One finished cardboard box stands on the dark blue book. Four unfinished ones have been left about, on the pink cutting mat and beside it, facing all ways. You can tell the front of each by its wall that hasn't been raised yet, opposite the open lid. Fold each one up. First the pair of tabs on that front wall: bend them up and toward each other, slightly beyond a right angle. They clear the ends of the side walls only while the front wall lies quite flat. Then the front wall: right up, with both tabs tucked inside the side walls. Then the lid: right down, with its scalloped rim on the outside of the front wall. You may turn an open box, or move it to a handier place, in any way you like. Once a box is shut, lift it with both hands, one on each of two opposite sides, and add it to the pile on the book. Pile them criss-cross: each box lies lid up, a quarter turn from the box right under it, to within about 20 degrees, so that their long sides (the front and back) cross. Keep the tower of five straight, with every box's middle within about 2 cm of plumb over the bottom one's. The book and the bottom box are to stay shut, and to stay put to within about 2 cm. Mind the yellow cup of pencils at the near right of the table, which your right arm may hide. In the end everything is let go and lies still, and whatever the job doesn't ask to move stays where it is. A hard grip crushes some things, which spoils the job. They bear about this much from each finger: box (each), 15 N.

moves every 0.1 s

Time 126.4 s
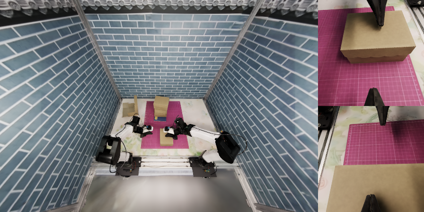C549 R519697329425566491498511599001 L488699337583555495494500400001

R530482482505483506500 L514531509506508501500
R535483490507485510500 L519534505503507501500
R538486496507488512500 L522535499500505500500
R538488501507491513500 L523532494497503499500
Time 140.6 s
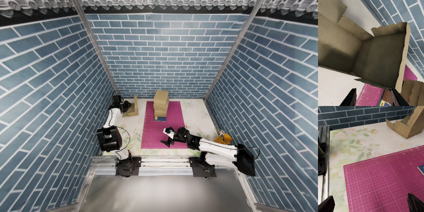C549 R508678323414543528532503595093 L430671401517567573561435545045

R500507498 L495519489480478490500
R499504499 L495520488480477491500
R499503500 L494520487480476491500
R500502500 L495521486480476492500
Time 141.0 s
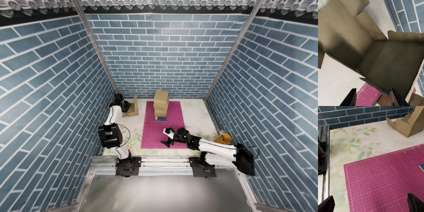C549 R508679322414543527532504595093 L428675401509576564545439566045

L495521485480475492500
L495521484481475493500
L496521483480475493500
L496521483480475493500
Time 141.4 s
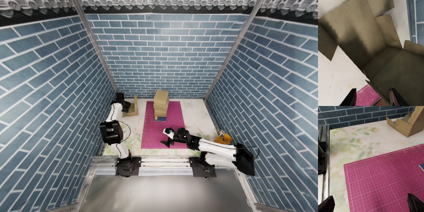C549 R508679322414543527532504595093 L425679400501584554525448582045

L497520483480475494500
L499522482479475495500
L500522481478475495500
L502524481478475495500
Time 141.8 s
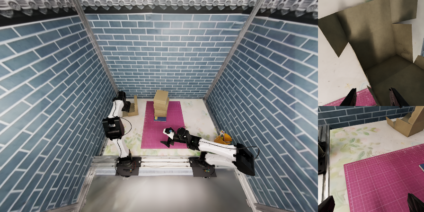C549 R508679322414543527532504595093 L424684401495591541503460591045

L502526480477475495500
L505527481476478496500
L507526483477481496500
L508523482479484497500
